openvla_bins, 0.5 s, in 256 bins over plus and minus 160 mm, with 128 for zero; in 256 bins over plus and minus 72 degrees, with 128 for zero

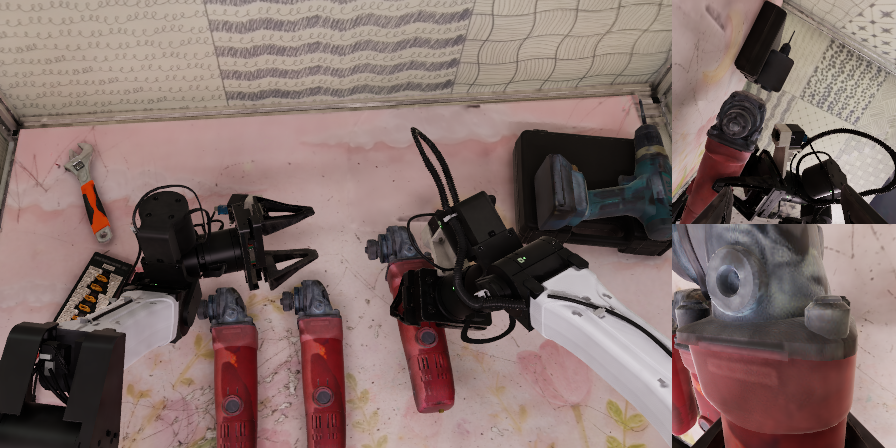R 111 116 837, -41 31 86, 91 13 39, 66. L -41 14 831, 96 -20 20, -5 -82 -57, 66. Camera 899, 0 -46 -89

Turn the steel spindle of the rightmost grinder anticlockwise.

130 148 163 128 128 128 70 89 105 121 134 123 118 215
